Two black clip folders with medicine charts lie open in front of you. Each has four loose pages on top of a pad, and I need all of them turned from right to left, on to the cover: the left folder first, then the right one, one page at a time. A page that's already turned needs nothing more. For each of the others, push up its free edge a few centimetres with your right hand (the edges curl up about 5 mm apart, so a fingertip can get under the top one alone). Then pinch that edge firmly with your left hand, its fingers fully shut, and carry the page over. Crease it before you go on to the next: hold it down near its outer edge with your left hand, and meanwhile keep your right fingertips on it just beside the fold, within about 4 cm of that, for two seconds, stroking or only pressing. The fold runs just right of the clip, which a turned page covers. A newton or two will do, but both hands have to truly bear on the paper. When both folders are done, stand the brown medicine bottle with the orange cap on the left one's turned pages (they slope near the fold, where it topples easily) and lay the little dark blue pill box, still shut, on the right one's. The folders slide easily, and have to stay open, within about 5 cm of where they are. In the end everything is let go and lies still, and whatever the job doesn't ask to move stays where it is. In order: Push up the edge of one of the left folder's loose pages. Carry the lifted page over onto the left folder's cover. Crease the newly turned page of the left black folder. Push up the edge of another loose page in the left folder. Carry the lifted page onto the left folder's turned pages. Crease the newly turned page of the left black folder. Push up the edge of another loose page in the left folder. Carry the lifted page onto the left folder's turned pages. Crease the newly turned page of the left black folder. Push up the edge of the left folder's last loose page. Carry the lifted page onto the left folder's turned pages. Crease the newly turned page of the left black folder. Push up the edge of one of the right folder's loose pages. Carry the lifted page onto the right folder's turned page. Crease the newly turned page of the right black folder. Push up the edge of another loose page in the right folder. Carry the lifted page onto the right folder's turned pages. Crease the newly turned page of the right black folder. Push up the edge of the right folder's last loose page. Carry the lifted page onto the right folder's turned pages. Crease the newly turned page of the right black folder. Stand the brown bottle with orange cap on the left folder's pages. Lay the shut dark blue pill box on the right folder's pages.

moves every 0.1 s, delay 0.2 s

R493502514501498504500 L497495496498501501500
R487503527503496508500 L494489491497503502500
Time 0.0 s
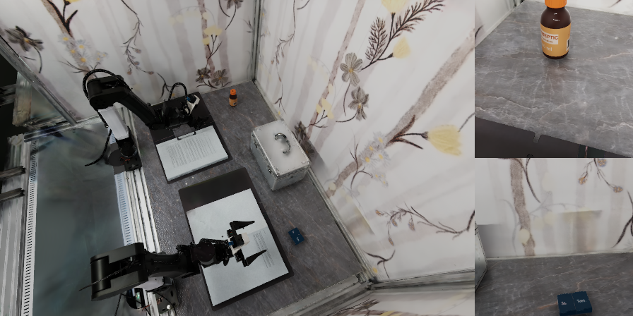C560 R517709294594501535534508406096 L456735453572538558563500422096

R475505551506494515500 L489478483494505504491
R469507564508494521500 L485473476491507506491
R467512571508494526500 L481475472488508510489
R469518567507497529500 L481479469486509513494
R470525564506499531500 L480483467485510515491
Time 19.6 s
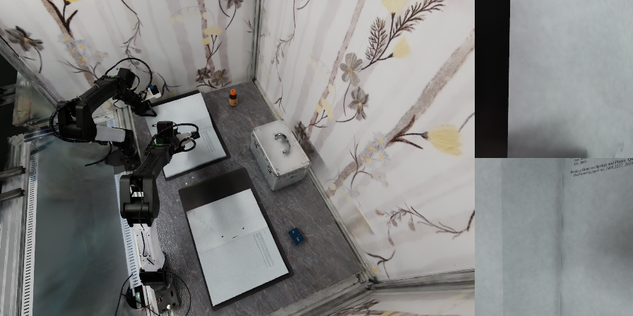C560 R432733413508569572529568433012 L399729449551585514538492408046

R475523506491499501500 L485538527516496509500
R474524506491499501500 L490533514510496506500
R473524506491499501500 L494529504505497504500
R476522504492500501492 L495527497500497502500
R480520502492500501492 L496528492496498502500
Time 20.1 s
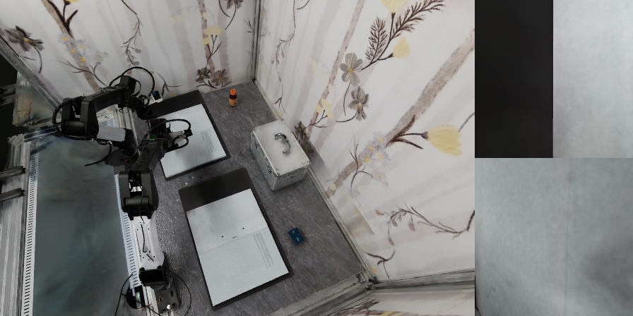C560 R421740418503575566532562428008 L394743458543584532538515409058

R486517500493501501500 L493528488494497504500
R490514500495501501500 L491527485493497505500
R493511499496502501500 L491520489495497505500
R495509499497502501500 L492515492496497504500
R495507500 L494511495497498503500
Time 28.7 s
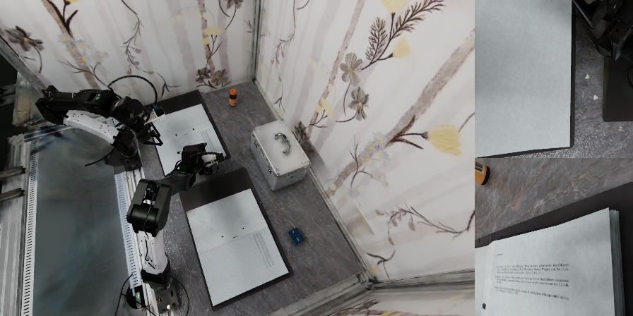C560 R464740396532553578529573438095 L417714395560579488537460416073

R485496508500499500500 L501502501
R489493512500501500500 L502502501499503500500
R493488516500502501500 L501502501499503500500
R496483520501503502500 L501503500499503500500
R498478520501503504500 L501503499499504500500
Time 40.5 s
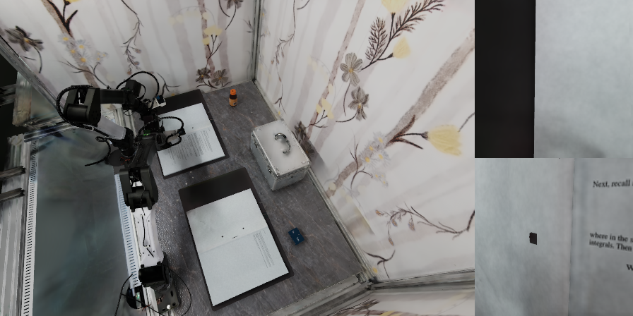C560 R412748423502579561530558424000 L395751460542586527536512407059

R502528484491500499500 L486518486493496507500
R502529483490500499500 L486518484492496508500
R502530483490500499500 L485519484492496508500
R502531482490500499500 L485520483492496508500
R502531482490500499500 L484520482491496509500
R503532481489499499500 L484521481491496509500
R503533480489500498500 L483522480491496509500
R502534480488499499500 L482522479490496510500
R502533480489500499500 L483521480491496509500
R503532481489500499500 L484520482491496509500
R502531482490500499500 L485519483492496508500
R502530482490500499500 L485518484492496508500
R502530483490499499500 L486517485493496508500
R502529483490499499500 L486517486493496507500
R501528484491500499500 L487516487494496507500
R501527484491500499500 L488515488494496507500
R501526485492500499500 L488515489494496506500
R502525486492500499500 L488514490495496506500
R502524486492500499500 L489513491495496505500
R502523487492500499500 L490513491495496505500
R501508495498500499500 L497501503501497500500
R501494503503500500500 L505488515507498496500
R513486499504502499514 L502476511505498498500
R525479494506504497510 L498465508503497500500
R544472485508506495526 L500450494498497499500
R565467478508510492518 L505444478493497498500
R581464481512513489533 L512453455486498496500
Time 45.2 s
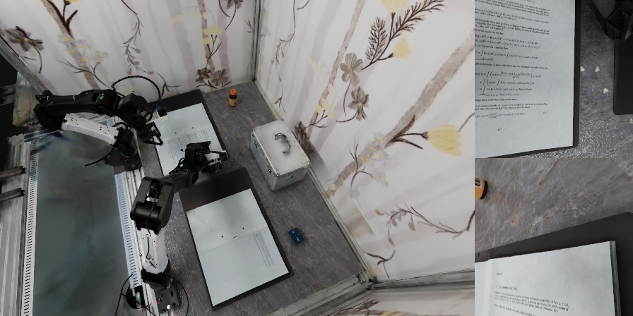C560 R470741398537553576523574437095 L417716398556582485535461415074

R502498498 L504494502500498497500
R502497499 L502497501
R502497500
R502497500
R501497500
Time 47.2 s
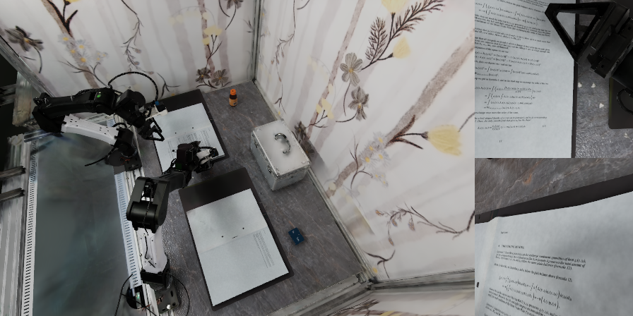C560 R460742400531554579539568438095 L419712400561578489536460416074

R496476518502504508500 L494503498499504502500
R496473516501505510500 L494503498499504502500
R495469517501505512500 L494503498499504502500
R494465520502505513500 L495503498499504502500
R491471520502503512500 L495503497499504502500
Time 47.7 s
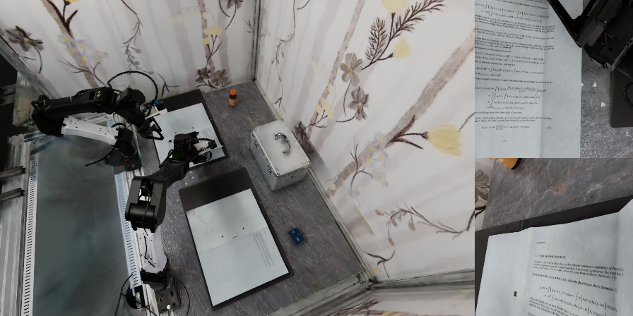C560 R459731408531552580531574440095 L418712402561578488535460416074

R489480520501501511500 L495503497499504502500
R487492515499499509500 L496503496499503501500
R487501513497498508500 L496502496499503501500
R489511508496497506500 L497502497
R490516506495498505500 L497503498
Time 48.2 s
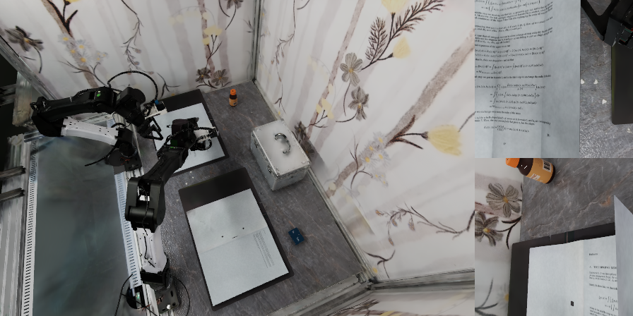C560 R458717415529549582523580445095 L417712401561578487534459415074

R491517504495498504500 L498502499
R492515504496499503500 L499502500
R492512505498499503500
R492510505498499503500
R493509505499499502500
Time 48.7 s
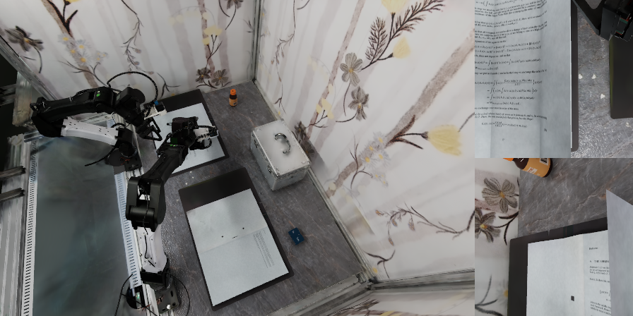C560 R457718415528552581521579442095 L417713401560579485532459415074

R495506503
R498502501
hold
R501498500
R501498500
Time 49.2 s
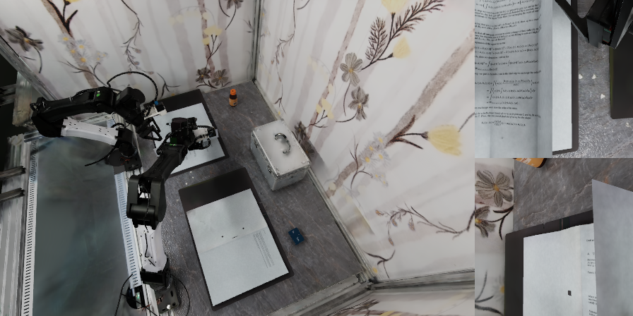C560 R455721416526553581520578441095 L417713401560579485532459415074

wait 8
L514510502501497496500
L527521504501495492500
L525532499500496494500
L519532493500497495500
L512525491500499496481
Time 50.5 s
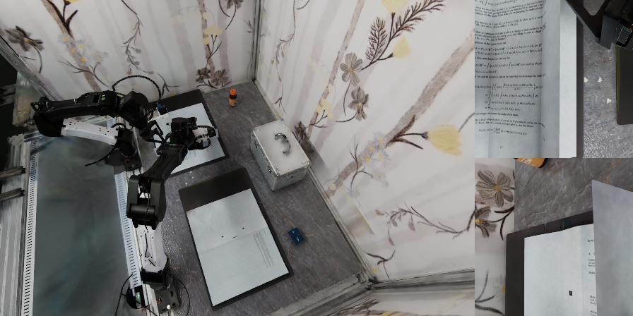C560 R455721416526553581520579442095 L419722401559579486534459415074

L506523492501501498482
L503513498501500498467
L501506500501501499476
L502499502501500498465
L502498502501501498477
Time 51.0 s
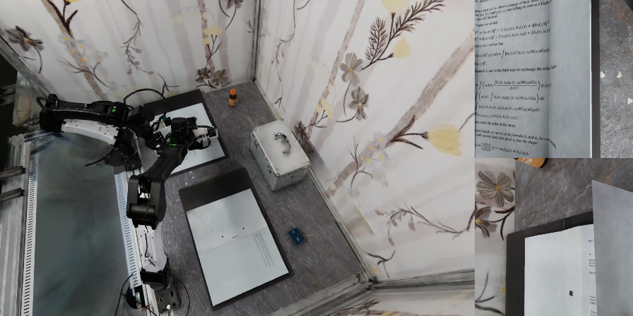C560 R455721416526553581520579442095 L420732397558580484533459415033

L502499503501500499478
L501500504501500499489
L499502501500501500500
L496503500500502502500
R502499495 L492497499500505503500
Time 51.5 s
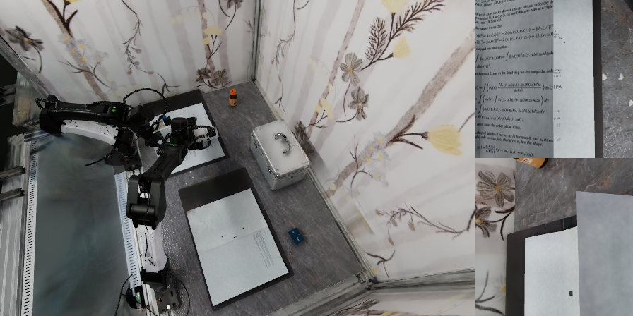C560 R455721416526553581520579442095 L420732398559579484532459415000

R503499489 L487491500500507504500
R503498484 L490478511501503502500
R503492482 L494467520501498500500
R503483489 L496474515
R504480495504499500500 L498484506
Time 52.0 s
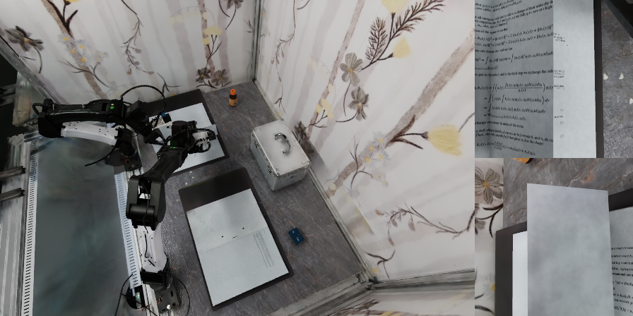C560 R455725412525556579520577439095 L418727402559579485533459415000

R504483499503499500500 L499494498501503500500
R503488498 L500495497500504500500
R502490498 L500495497500504500500
R502490498 L500495497500504500500
R502490498 L500495496500503500500
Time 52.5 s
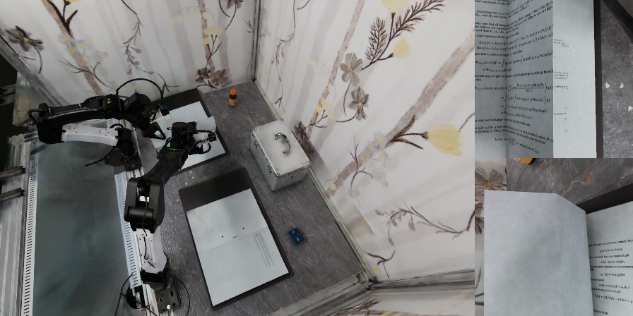C560 R455723412525555580520578441095 L418725405559579487536460416000

R502493498 L501496496
R501497499 L501498498
L501499498
R499504499
R499503500
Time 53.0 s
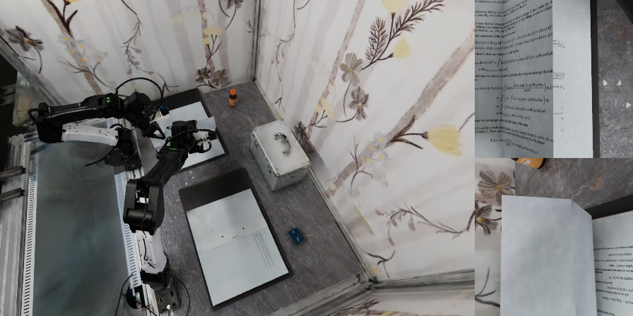C560 R456720411525553581521579442095 L418724405559580486534460415000

R499502500
hold
hold
hold
L498497501500502500500
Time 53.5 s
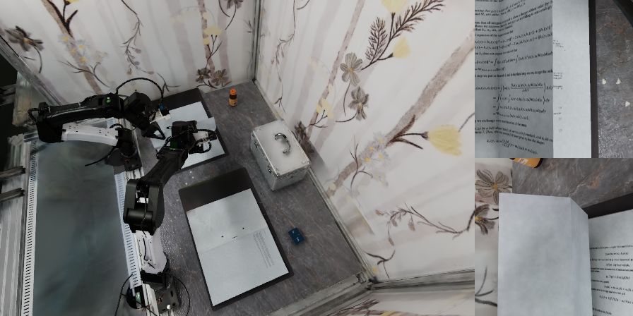C560 R456720411525554581521579442095 L418724405559580486534460415000

L496494502500503500500
L494491506500503500500
L492490510500503500500
L491489513501503500500
L491489514501504500500
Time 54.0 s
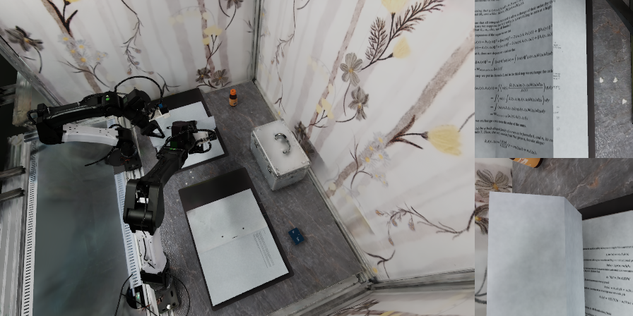C560 R456720411525554581521579442095 L417721406559579485533459415000

L491490516502504500500
L490491517502504500500
L490493520503504500500
L489494521503504500500
R498502501500500500495 L489496524504504500500
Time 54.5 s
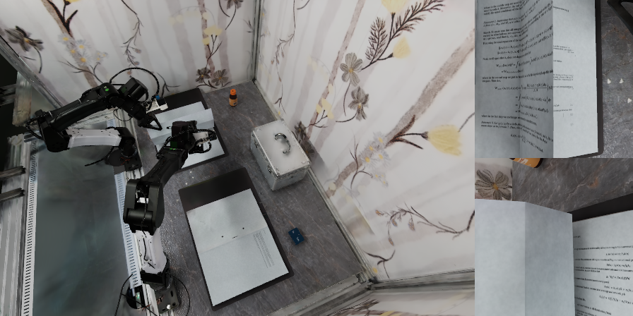C560 R456720411525554581521579442095 L414716414559580486533461414000

R495503502499500500495 L488498526504504500500
R489506504497499500483 L487502529505504500500
R484509506496498501486 L487504532506504500500
R476512509494497501475 L486509534506503500500
R472517511493497501482 L486512535507502500500
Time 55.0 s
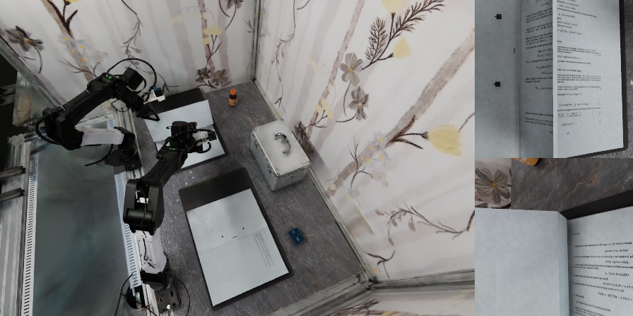C560 R454720411523555580521578441077 L410716427557581489533464413000

R472524510491498502475 L487517534507502501500
R473529508490499502484 L488521532507501501500
R474530508490499502479 L489524528506501502519
R475528508490499502487 L489526525506500502519
R475528508490499502482 L489528523508500503531
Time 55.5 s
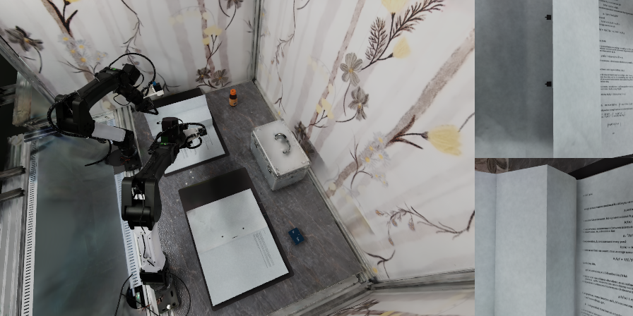C560 R442723416517560578524574438038 L405722440556582492533469411005

R475528508490499502489 L487530521510499505518
R475529507490499502487 L480525542520499509523
R474531506489499502492 L473521563529499512514
R474532505489499502492 L472525568532497513517
R474532505489499502500 L474530562531496513510
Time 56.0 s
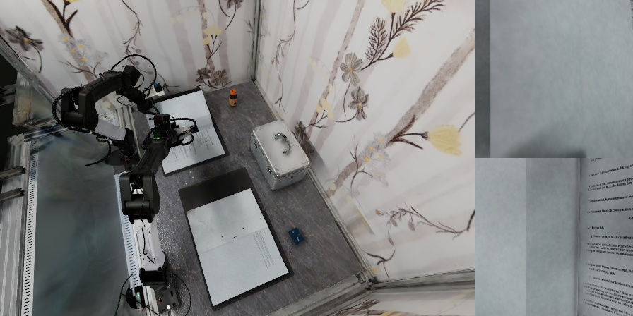C560 R430729420512567574526569433013 L402730453554584506532486406049

R475533504489499502500 L479535540523496511506
R475534504489499502500 L481536527516495509500
R475535504489499502500 L486531513510495506500
R474536503489499502500 L489527503505495504500
R477534501490499502491 L491526495500496503500
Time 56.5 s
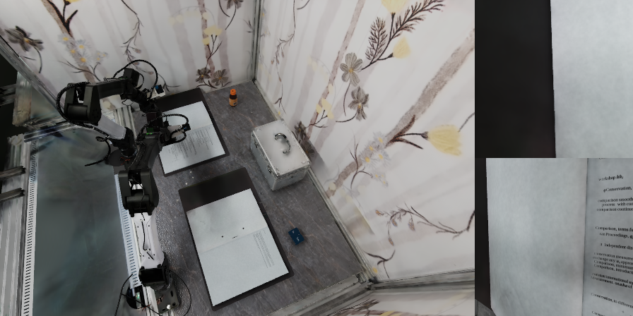C560 R420735424507573568529564429009 L397742467546584528533514407059

R481532500490499502491 L492527491496496503500
R487528498492500502500 L489528488494496505500
R491524498493501501500 L486527485493495507500
R495521496494501501500 L487519488495495506500
R496518498495501501500 L489513492496496505500
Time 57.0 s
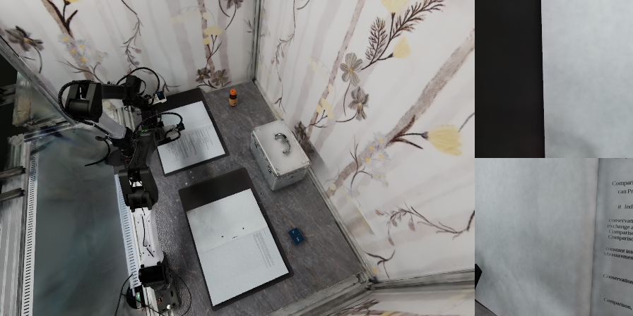C560 R413741425505577564530560425000 L396750464543586527533512406059

R497517498496501501500 L490511493497496504500
R498517498496501501500 L490511493497496504500
R498517498496501501500 L490511493497496504500
R498517498496501501500 L490511493497496504500
R498515498497501501500 L491511492497496504500
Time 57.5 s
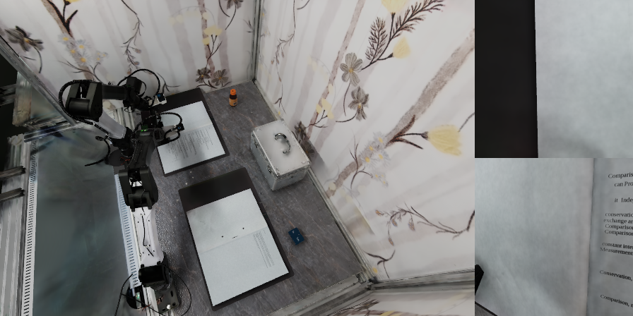C560 R412742425504578563529559425000 L395750464543586526533512406059

R498510498 L492510492497497503500
R498503499 L492510493497497503500
L492510492496497503500
L492510492496497503500
L492510492496497503500
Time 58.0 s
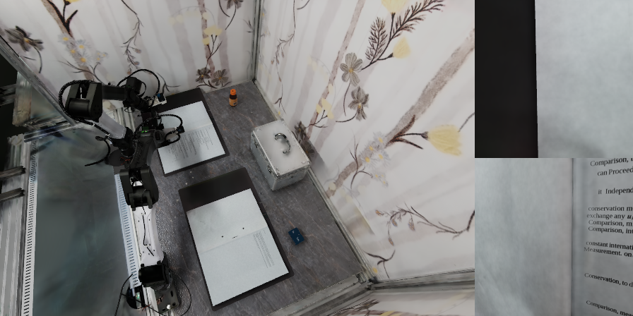C560 R412746425504580560528557423000 L395750464543586527533513407059

L492510492496497503500
L492510492496497503500
L492511492496497504500
L492510492496497504500
R499506504504500501500 L491510492496497504500
R497512508507500503500 L491510491496497504500
R498521502503500502500 L490512490495496504500
R499525493497499501500 L489513488494496505500
R501525488493499500500 L488514487494496506500
R502525486492499499500 L488515486493496506500
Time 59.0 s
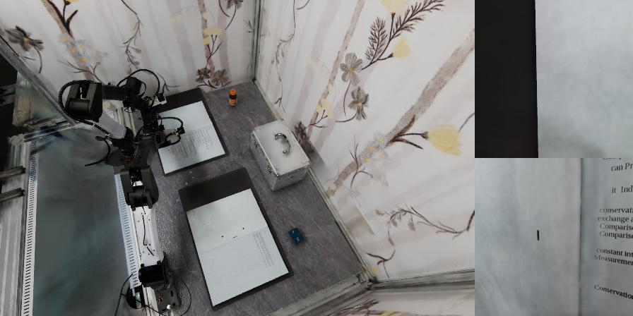C560 R411748427503575566527563427000 L395750464543586527533513407059

R502526485491499499500 L487516485493496506500
R502527484491499499500 L487517485493496507500
R502527483490500499500 L486517484492496507500
R502529483490499499500 L485518483492496507500
R503529482489500499500 L485519482491496508500
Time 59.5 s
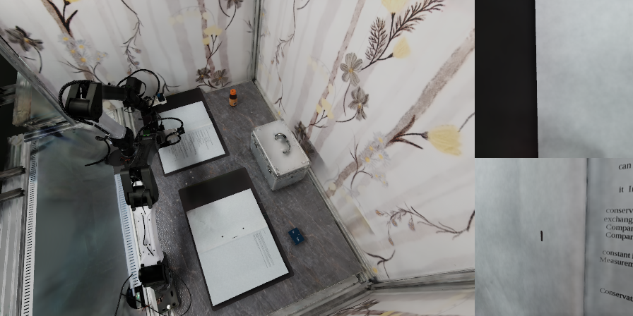C560 R411748428503575567527564428000 L395750464543586527533513407059

R503530481489500499500 L484520481491496508500
R503531481488499499500 L484521480490496509500
R503532480488499498500 L483522479490496509500
R503532480488499498500 L482523477490496510500
R503534479487499498500 L482524476489496510500
R503533480488499498500 L482523477489496509500
R502531480488499499500 L483522479490496509500
R502530481489499499500 L484521480490496509500
R503530481489499499500 L484520481491496508500
R503529482489499499500 L485519482491496508500
R502528482489499499500 L486518483492496507500
R502527482489499499500 L486517484492496507500
R503526483490500499500 L487516485493496507500
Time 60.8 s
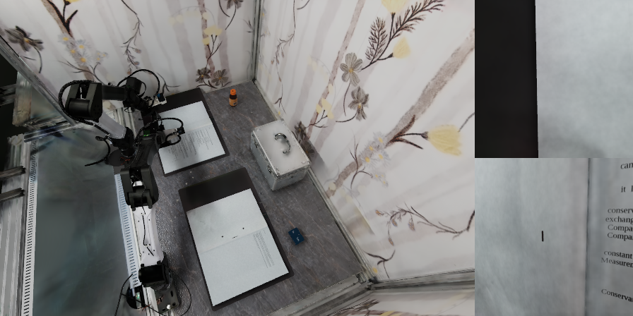C560 R411748428502574567526564428000 L395750464543586527533513407059

R503525484490500499500 L488515486493496506500
R502524484490499499500 L488515487494496506500
R502523485491499499500 L489514488494496505500
R502522485491500499500 L489513489495497505500
R501507493496500499500 L497501501500497500500
R501492501502500500500 L504488512506498496500
R512484497503502499514 L500477511503498498500
R524477492504503497510 L495465511502497500500
R545470484505507494527 L496449500497497499500
R564466477505510491518 L498442485492498498500
R582467478508513488533 L507450459486498496500
R590468483510515486523 L515462440482499494500
R586463490514514486534 L522473427479499492507
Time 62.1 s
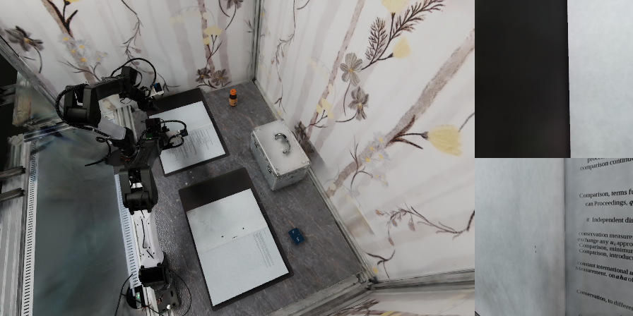C560 R423745421510573568524564427040 L395732467543585530535516408059

R580457493517513485523 L524476425478498492507
R576457488517512485530 L525476428479497491506
R577462480515512485519 L524475430480495491500
R564467472513509488513 L523475432479494492505
R550469467512505490500 L521474433478493492500
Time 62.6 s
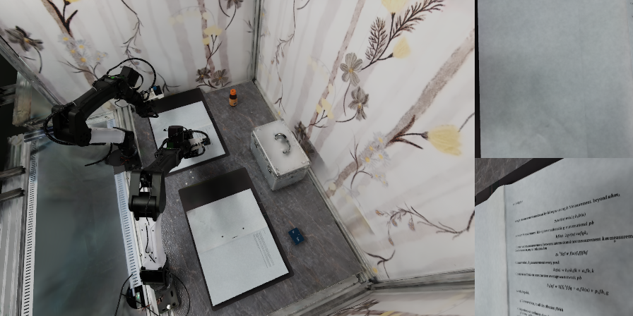C560 R454742412531564571520568430091 L404723440550586512530496405067

R533477471510502492500 L520475434477492493505
R520484479509500494500 L518477435476491494500
R510487493508499495500 L514480444478490495500
R505491500507498496500 L511482457481487497500
R505494501505499497500 L508485473486486498500
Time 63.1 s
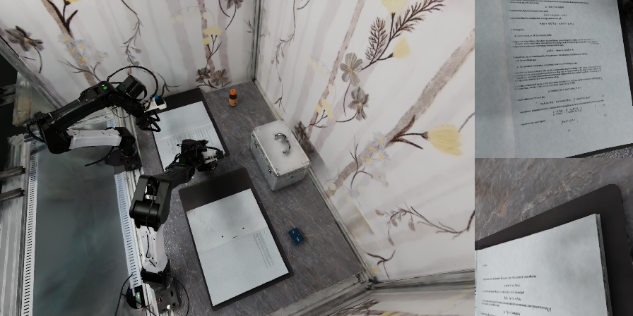C560 R467743399539558572520571433095 L413716412556582489523472407073

R505496501504499497500 L509486484490487497500
R505496500503499498500 L508487496494488496500
R505497500 L507488502497490496500
R505498499 L506489504499493496500
R505498499 L505489503500495496500
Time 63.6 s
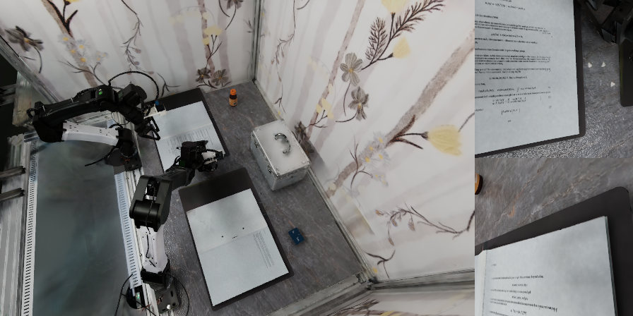C560 R467742400539554575522573435095 L414714403555581483531461414073

R505498499 L505489503501497495500
R505499499 L505489503501497495500
R504498499 L504491502501498496500
R502498500 L503494502501499497500
L501497501
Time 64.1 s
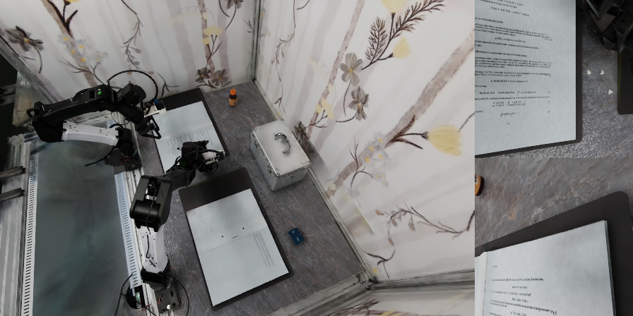C560 R468742400539554575522573436095 L415713404558580485534460415073

hold
hold
hold
hold
R495500501503504507500
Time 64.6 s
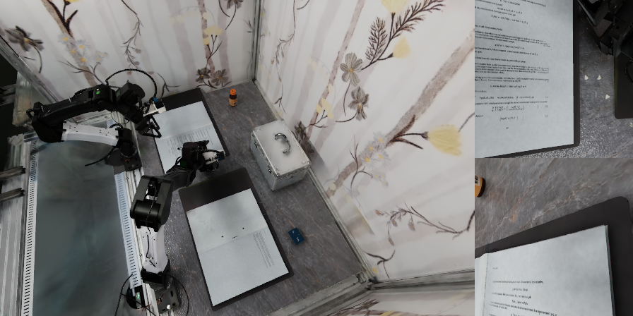C560 R468742400539553575523573436095 L416712404559579486533460415073

R491500502507507513500
R482500504506505513500
R476500506504502510500
R470499507501495502500
R470499507498491495500
R479496510497494494500
